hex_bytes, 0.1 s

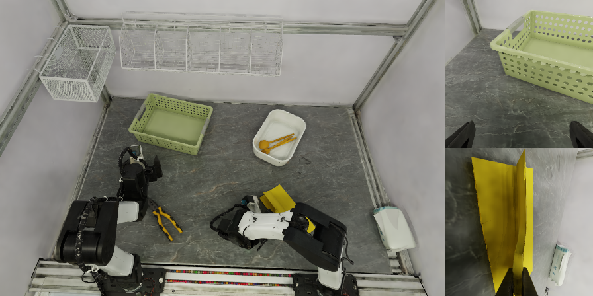R 208 905 281, 65 54 53, 48 -84 26, 8. L -279 862 478, -15 38 91, 99 2 16, 91. Camera 944, 2 85 53, 100 -2 0

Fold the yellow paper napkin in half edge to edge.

800800800809806806FFF800800800800800800000
